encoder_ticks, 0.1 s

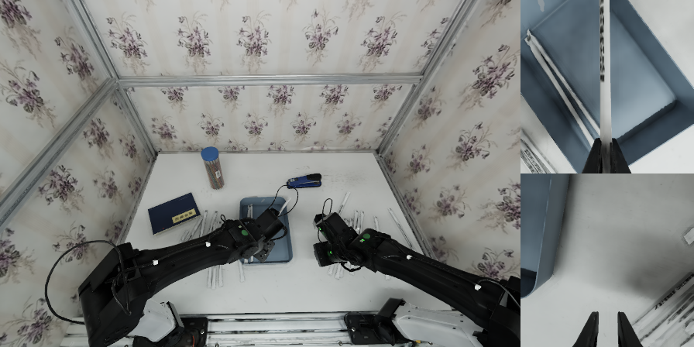R joints 37 73 39 -38 2 24, 203 -150 66, 29 19 -94, 25 -96 -11, 16. L joints -54 89 57 -37 -12 -16, 232 51 92, 39 -16 -91, -56 -82 -9, 6. Camera -60 51 789, 65 -1 -76, -2 -100 0
2465,2875,2492,1616,2066,2325,16,1436,3057,2699,1631,1913,1867,6

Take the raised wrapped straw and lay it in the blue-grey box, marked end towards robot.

2501,2896,2455,1616,2267,2688,16,1399,3115,2735,1566,1837,1482,5
